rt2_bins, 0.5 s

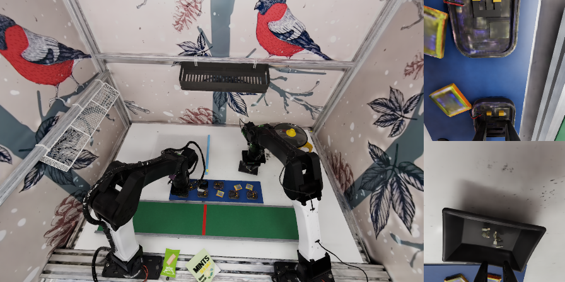R 418 -150 52, -1 -1 -100, 1 -100 1, 13. L 285 167 28, -1 1 -100, -100 1 1, 20. Camera -82 29 809, 66 2 -75, 4 -100 1

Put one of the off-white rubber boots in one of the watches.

0 127 125 127 128 128 200 221 130 143 161 127 127 156 200
